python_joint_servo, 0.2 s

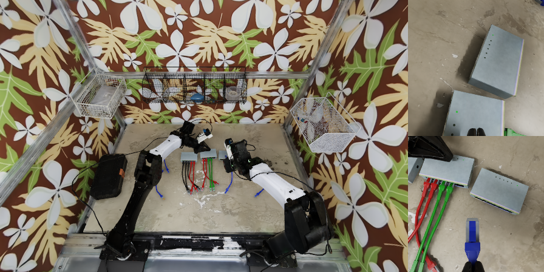R joints 23 88 60 -23 2 2, 373 -145 143, 58 22 -79, 35 -94 0, 6. L joints -22 153 133 -36 46 30, 513 -38 55, 5 -81 -59, -93 -25 26, 0. Camera -97 -48 886, 65 4 -76, 4 -100 -2
right.servo_j([0.400, 1.528, 1.045, -0.407, 0.041, 0.034])
right.gripper.move(0.006)
left.servo_j([-0.391, 2.676, 2.319, -0.623, 0.808, 0.526])
left.gripper.move(0.000)

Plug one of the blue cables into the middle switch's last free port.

right.servo_j([0.553, 1.556, 1.090, -0.393, 0.246, 0.265])
right.gripper.move(0.000)
left.servo_j([-0.391, 2.675, 2.291, -0.602, 0.805, 0.522])
